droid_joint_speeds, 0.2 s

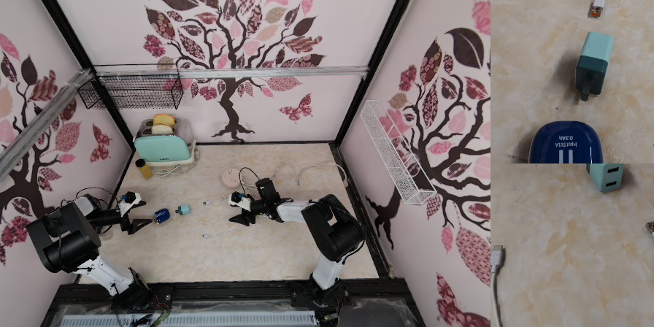R joints 30 100 45 12 -47 -34, 281 -3 82, 7 88 -46, 100 -8 -1, 59. L joints 38 99 56 -59 57 104, 282 346 94, 42 -73 -54, -86 -51 1, 88. Camera -123 -56 869, 64 0 -77, -2 -100 -1

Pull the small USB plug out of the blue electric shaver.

[-0.18, -0.04, 0.04, -0.20, -0.14, -0.17, 0.34, 0.00, 0.00, 0.00, 0.00, 0.00, 0.00, 0.03]
